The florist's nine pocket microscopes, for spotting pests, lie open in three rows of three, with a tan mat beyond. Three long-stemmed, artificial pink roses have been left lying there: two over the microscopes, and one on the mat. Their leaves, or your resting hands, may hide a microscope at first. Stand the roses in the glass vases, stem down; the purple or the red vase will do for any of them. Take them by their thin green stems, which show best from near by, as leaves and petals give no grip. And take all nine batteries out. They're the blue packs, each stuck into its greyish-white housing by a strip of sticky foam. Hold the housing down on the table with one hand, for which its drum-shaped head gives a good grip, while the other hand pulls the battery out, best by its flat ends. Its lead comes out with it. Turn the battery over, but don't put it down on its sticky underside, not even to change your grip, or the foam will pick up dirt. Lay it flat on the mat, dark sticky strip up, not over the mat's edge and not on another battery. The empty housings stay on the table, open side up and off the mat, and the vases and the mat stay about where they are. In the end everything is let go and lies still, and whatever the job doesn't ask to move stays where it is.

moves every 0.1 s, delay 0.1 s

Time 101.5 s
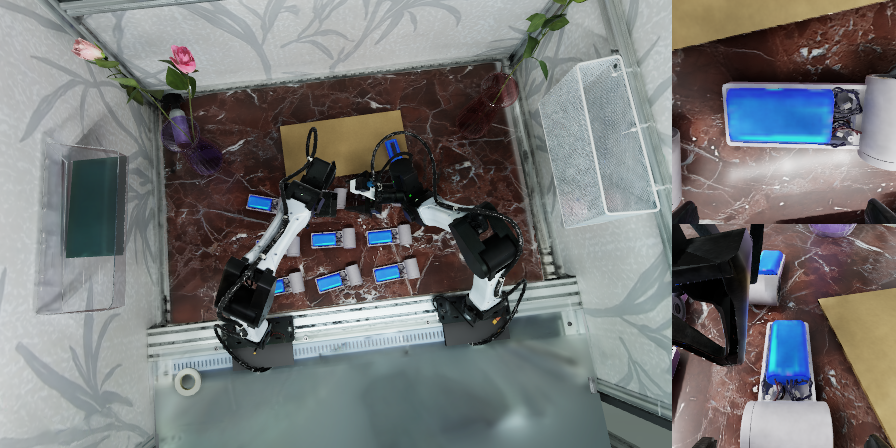C581 R505763314409541506507501600075 L482761306502599516600499494086

hold
hold
R497504500 L500506511
R495506500501502500500 L500511520500502500500
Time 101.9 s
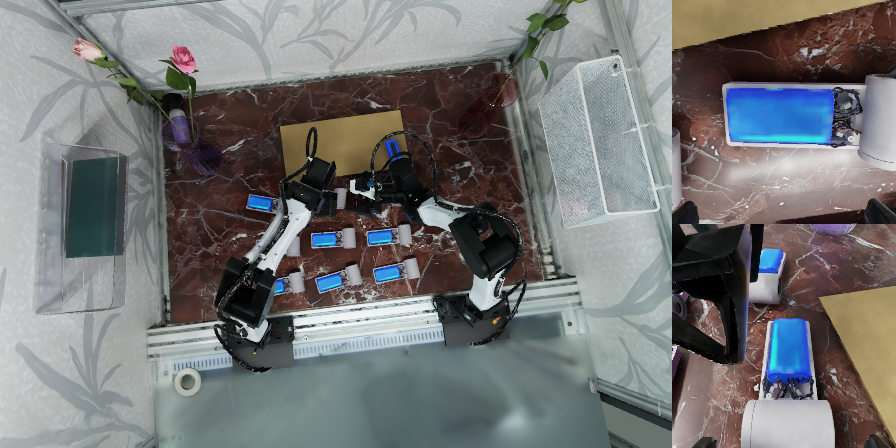C581 R505764314409541506507502600075 L482761306502599516600499494086

R494508500 L501513523
R493509501501503500500 L499516521
R493509503501504500500 L499514517500503500500
R494508504501505500500 L500512516
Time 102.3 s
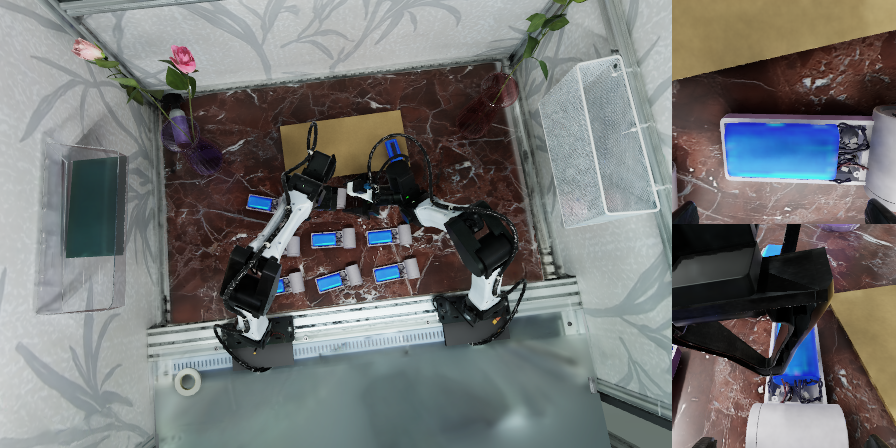C581 R503766312409541505506502600075 L482765311501599515600500493086

R496505504501505501500 L500509512
R496503505501504501500 L500509508
R497504504501504501500 L501509505
R497505503501504500500 L500511504
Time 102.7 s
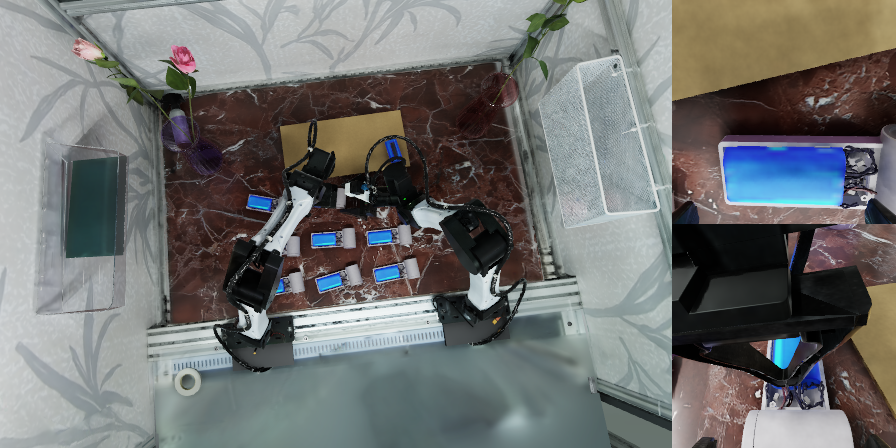C581 R501768313409541506507502600075 L482767313501599515600500492086

R496505503501503500500 L500514502
R496504504501503500500 L499517501
R496505504501503500500 L498518499
R497503505501503500500 L498517498
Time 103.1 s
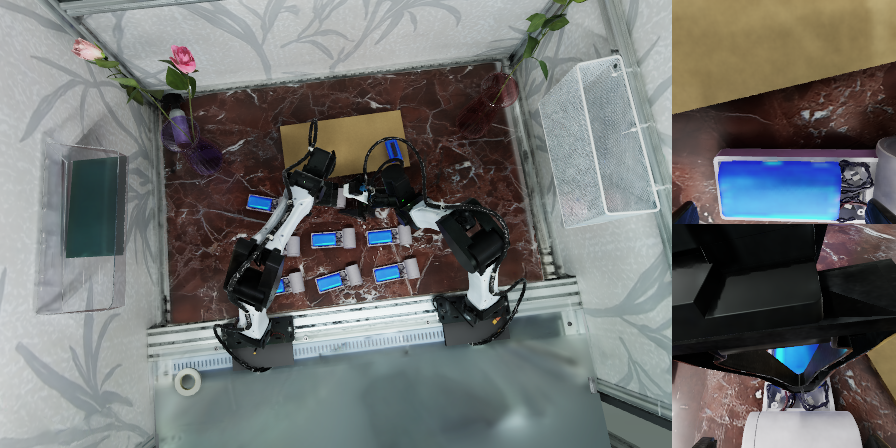C581 R500770312409541506508502600075 L483768315502599517600499491086

R498500505501503500500 L497514497
R498498505502503501500 L497511497
R499498505501503500500 L497510497
R499499505501503500500 L497510496
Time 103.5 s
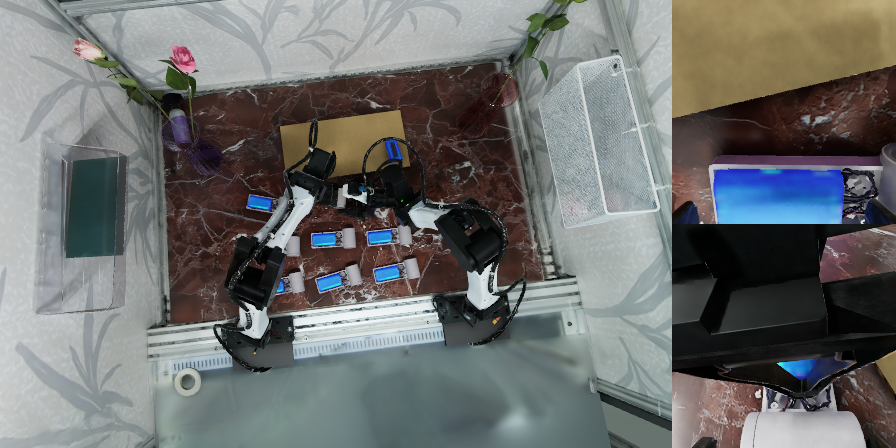C581 R500770312409541506508502600075 L483769315502598517600499491086

R499499505501503500500 L497510496
R499499504 L497509496
R499499503 L498506498
R499499502 L500503499
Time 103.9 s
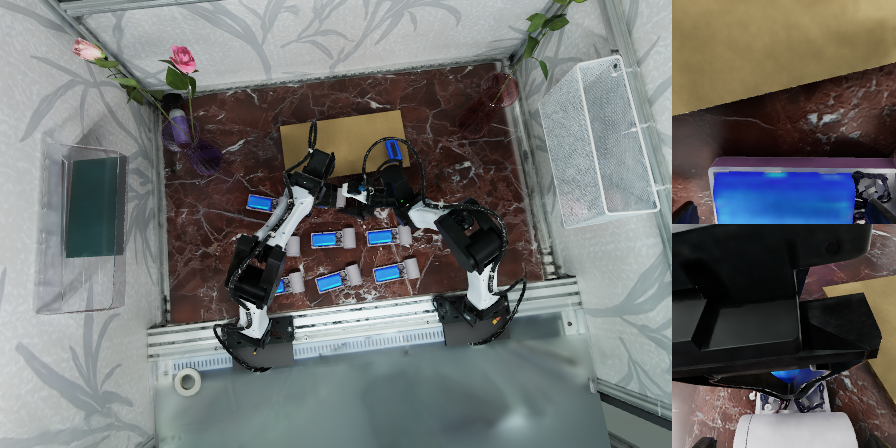C581 R500770313409542508510502600075 L482771314502599516600500491086

L500502499
L500502498
L500502498
L500502499
L500502499
L500502499
L500502499
L500502499
L500502499
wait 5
R500500499500500500460 L500501499499500500469
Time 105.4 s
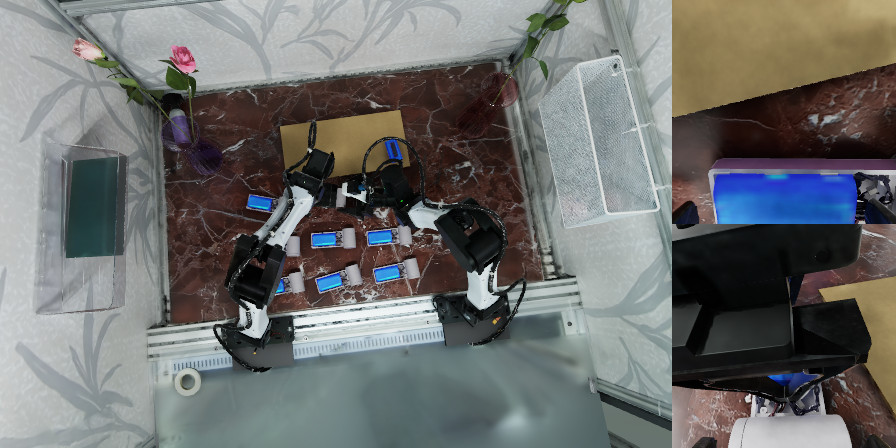C581 R500770314409541509511501599075 L482771315502599516600500491086

R500500499500500500460 L500501499499500500469
R500500499500500500460 L498500500500500502483
R500500499500500500460 L499501499500500501488
R500500499500500500460 L499501499500500501488
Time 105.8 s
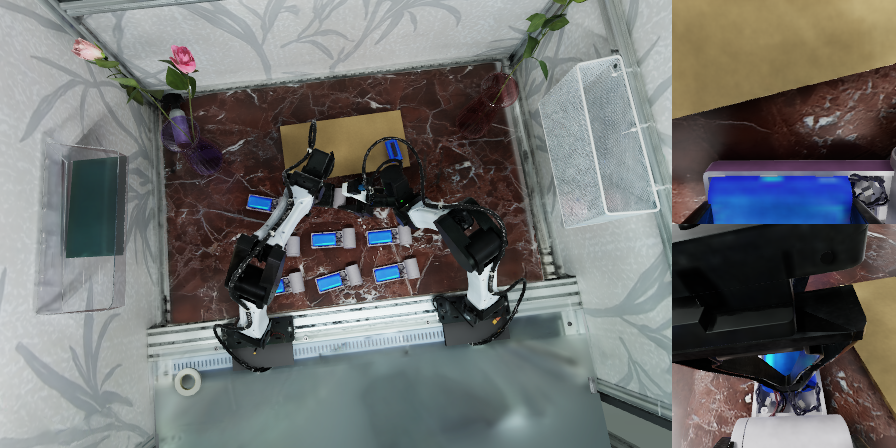C581 R500770314409541509511501599056 L483772315503599516600498490068

L498500500500500501488
L498494499
L499487499
L498479500
L497471500
L492458501
R503501502 L489445504503501499490
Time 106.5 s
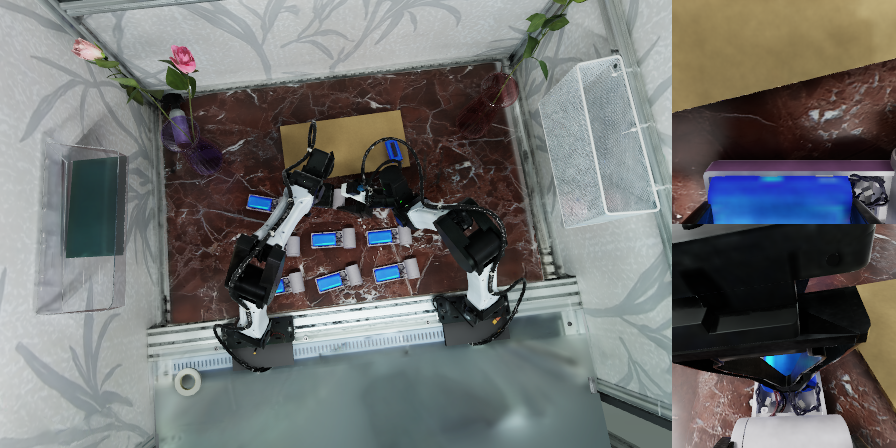C581 R499770313409541508510502599056 L482771314502599514600499491068

R504502502 L491449505504501498490
R504503502 L492444508510504494490
R503503501 L498438512517507489490
R503502501500500499519 L506437516523510485490
